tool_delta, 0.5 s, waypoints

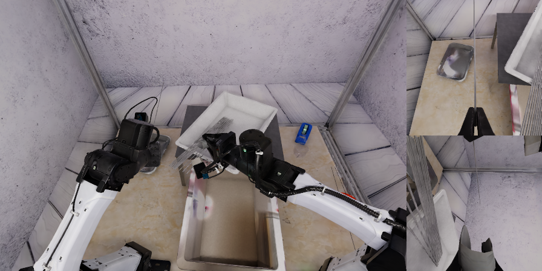R -7 505 447, -69 16 70, -12 -99 11, 21. L -191 530 434, -2 66 75, 100 4 -1, 2. Camera 883, -3 74 68, 100 4 0

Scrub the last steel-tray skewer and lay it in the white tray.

R500500499500501500497 L493549458461501528498
